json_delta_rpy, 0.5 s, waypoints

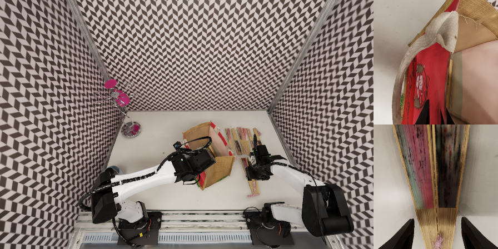R 203 -286 25, 12 0 -99, 1 -100 0, 59. L 237 44 193, 69 -10 -71, 42 -75 52, 12. Camera -114 70 872, 64 1 -77, 0 -100 -1

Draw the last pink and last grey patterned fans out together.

{"right": {"position": {"x": 22.3, "y": 6.9, "z": 72.8}, "rotation": {"roll": 0.0, "pitch": -3.0, "yaw": 1.7}, "grip": 0.64}, "left": {"position": {"x": -0.1, "y": 0.0, "z": 0.2}, "grip": 0.00}}
